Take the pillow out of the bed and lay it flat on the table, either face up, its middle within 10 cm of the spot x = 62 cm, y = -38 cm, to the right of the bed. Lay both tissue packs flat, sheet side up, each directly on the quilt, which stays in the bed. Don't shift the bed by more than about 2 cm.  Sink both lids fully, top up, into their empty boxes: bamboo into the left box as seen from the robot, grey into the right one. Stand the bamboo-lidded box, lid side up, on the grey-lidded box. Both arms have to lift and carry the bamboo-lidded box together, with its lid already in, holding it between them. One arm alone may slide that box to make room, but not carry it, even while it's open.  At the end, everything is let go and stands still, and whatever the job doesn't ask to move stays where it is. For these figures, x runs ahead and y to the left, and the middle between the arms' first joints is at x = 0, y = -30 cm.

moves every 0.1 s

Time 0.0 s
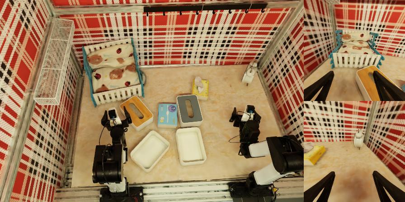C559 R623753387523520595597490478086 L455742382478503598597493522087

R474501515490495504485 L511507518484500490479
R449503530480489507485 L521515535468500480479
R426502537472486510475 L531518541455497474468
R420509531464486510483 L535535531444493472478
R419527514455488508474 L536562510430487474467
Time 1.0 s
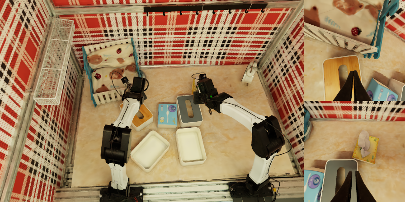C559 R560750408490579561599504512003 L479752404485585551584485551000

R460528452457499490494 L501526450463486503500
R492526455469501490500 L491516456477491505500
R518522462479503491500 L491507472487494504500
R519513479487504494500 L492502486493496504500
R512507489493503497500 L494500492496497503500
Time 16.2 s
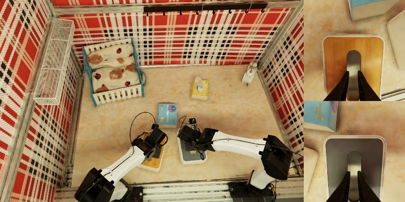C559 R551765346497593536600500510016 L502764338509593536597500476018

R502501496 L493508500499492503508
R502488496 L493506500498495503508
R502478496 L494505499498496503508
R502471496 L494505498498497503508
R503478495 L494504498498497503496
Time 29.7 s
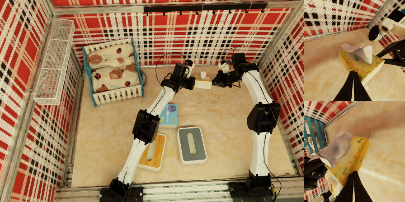C559 R584748426443579525581559497000 L561748430567555550573459445000

R501497500 L498499499
R501497500 L498499499
R501497500 L498499499
R501497500 L498499499
R501497500 L498499499
R501497500 L498499499
R501497501 L498499499
R501497501 L498498500
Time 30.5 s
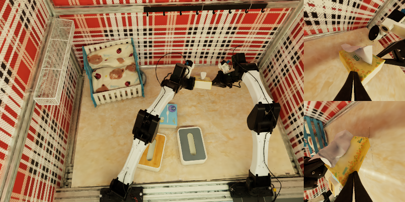C559 R584748425443579524581559497000 L561748430567555549573459446000

R501497501 L498499500
R501497502 L499498501
R501497502 L499498501
R501497502
R502497502 L498499501
R503497501 L496499501
R504498501 L497499501
R504499501 L497500501
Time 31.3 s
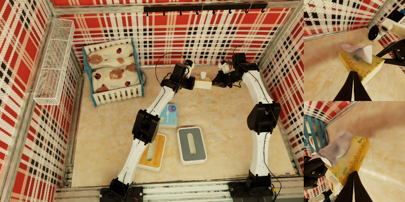C559 R584748425442578524580560498000 L561747429568555549573459445000

R504499501 L497501502
R504500501 L497502502
R504500501 L497502502
R504500501 L497501502
R503500501 L497502502
R503500501 L497501502
R503500501 L497502501
R503500501 L498502501
R503500501 L498502501
R503500500 L498501502
R502500500 L498501502
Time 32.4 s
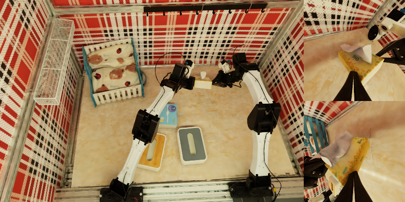C559 R584748426442578524580560498000 L561747429568555548573459445000

R502501499 L498501502
R502500499 L498501501
R502500499 L498501502
R502500499 L498501501
L499501502
L499501502
L499501502
L499500502
hold
R501502499 L499500501
R501502499 L499500501
R501502499 L498500502
R502502499 L497500502
R502502499 L497500502
R502502499 L497500501
R502502499 L497500501
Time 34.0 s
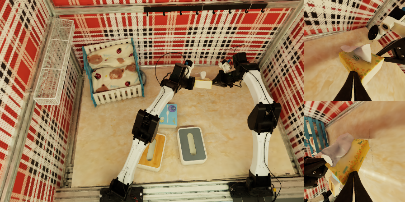C559 R584747426443578525580560498000 L561747429568555548573459445000

R502502499 L497501502
R501501499 L497501501
L497500501
L497500501
L498499502
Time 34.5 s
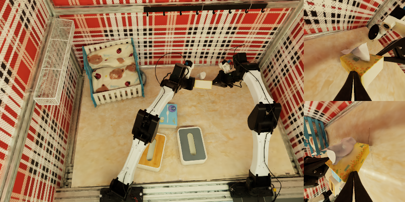C559 R585747425443578524580560498000 L561748429568556548573459445000

L498498502
L498498502
L499498502
L499498501
L500498501
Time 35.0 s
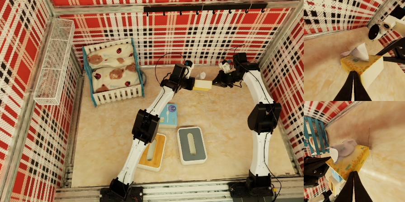C559 R585747425443578524580560498000 L561748429568556548573459445000

L500498501
L500498501
L500498501
L500498501
hold
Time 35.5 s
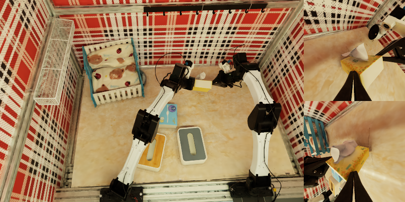C559 R585747425443578524580560498000 L561748429568555548573459445000

L499498501
hold
hold
hold
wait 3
R497497501 L504496499
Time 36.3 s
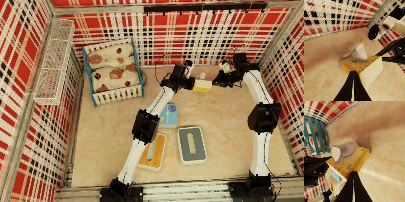C559 R585747425443578524580560498000 L561748429568555548573459445000

R493494501 L507493499
R486485497 L498484496
R478480492 L488477492
R462475483 L472476482
R449468476 L460472476
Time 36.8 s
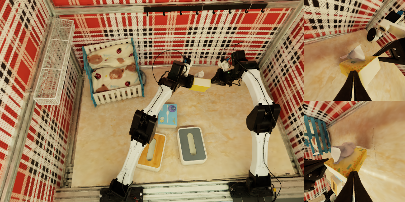C559 R579742424444579524581559498000 L556740427567555550574460446000

R437464470499499501500 L450473470499501500500
R433463467 L445475469
R431474464 L442487466501502499500
R430486465497502501500 L442498465501503499500
R430495467497503501500 L442507464500503499500
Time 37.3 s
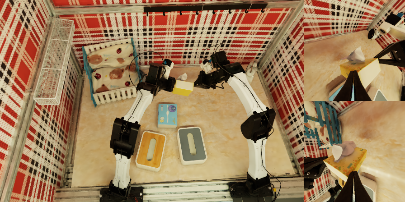C559 R552731409443579521581558502000 L529728413565554553576461448000

R430498471498504501500 L442510465500504499500
R430499471499504502500 L442509465500504498500
R430495473501505502500 L442508464500505498500
R432496474501505502500 L444509464500505498500
R434497476501505502500 L446512463499506498500
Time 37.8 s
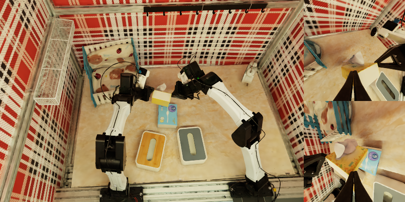C559 R524730393442580518581558502000 L501727401564551557577463447000

R440506482502506502500 L452524463497506499500
R446523487500506500500 L456535464495506499500
R457547492498507498500 L465548469493505499500
R464559496497507497500 L472553473493505498500
R476558501498506497500 L485552479494505498500
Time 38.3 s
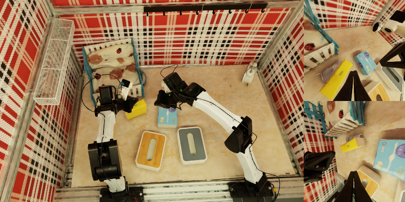C559 R505735384440578518580560502000 L482736391564551557576464446000

R484552506499506498500 L493547486495504497500
R491538509500505499500 L500535493496504497500
R494528510501504499500 L501527496495503497500
R495520508501503499500 L500522497494502497500
R496519507500503499500 L500522496493501497500
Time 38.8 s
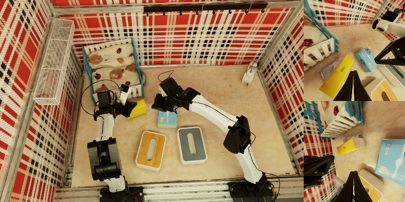C559 R502741384440578520579561501000 L481741389566550556574466443000

R497521505499503498500 L500523496492500497500
R498522504499503497500 L501523495491500497500
R499521503499502497500 L500521495492500497500
R499516501499502498500 L500514495494500498500
R499508500 L500506496496500498500
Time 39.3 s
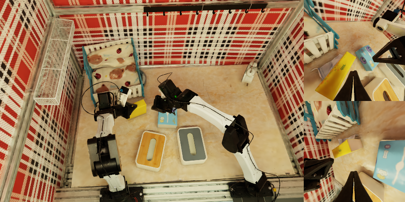C559 R502747385443579521581559498000 L481746388567551553574461444000

L501502497
R498496500 L501501498
R500497499
R500497499
R501498499
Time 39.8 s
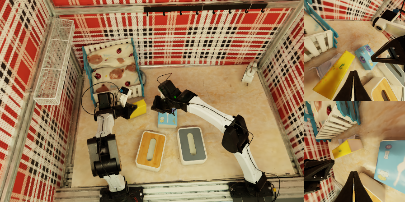C559 R502747386442579521580559498000 L481746388568552552573460445000

R501497499
R501498499
R500497499
R501497499
R500496500
R500497500
R500496500
R500496500
R520487498 L487486506503500504500
R539478496500499499500 L474472511506500507500
R565476496505496494500 L463467536518502520500
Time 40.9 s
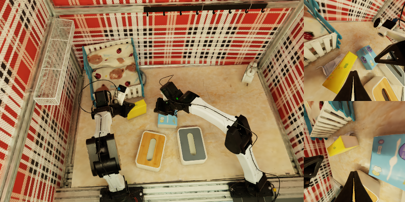C559 R508748383445581519583556498000 L476742391566552555575464445000

R580471502512494490500 L460470555527503533500
R591478502514491485500 L461482567531503543500
R592488498514488482500 L457488572533502548500
R591497492512486479500 L455484576535500552500
R592502487510485477500 L454478580536499555500
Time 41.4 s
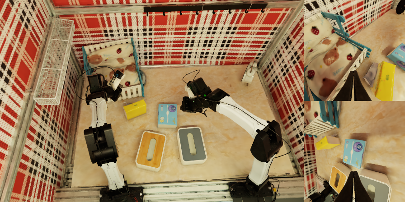C559 R542741382457586526590541512000 L460736416542555572577522439000

R592500483508483476500 L453472582536496557500
R592498480507482476500 L451468583536494558500
R592498475504481476500 L448465582535490559500
R592500469502481476500 L446462580534486559500
R590502464498479477500 L445457578533481560500
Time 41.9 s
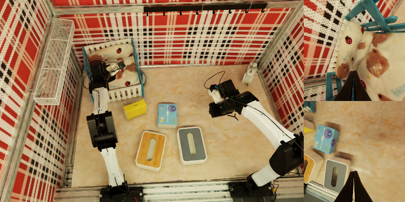C559 R577739375477593528594515530000 L442731446505539592542583463000

R589503460496478477500 L445453575532478561500
R560503470495483483500 L462458550524482545500
R532504478496487489500 L477465524516486528500
R510504487496491494500 L490471504510491515500
R504505491496494497500 L496468502510494509500
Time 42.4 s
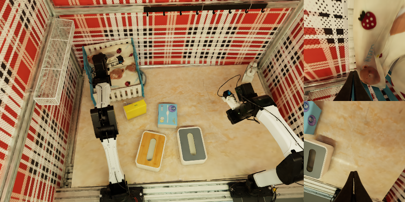C559 R596738368488596525590500543000 L430727462481518596507598483000

R503503492497497499500 L500472502508496506500
R502503494497498499500 L502475502507497504500
R502503495 L503479501506498503500
R502502496 L502482501505499502500
R501501498 L500488500503499501500
